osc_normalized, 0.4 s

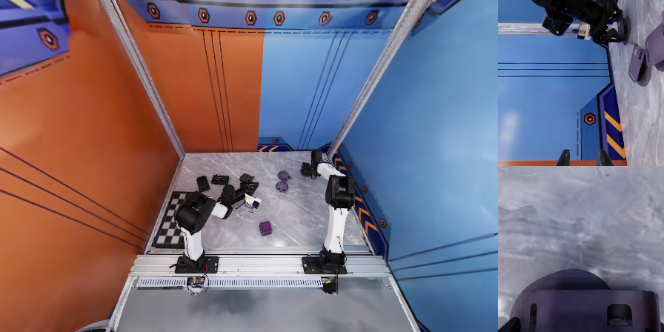R 570 -369 24, 53 -13 -84, -30 -95 -4, 83. L 368 16 147, 56 -83 -2, -2 1 -100, 19. Camera -114 55 885, 64 0 -76, 0 -100 0

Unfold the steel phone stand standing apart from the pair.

[-0.178, 0.190, -0.126, -0.028, -0.019, -0.432, -0.45, 0.000, 0.000, 0.000, 0.000, 0.000, 0.000, 0.61]
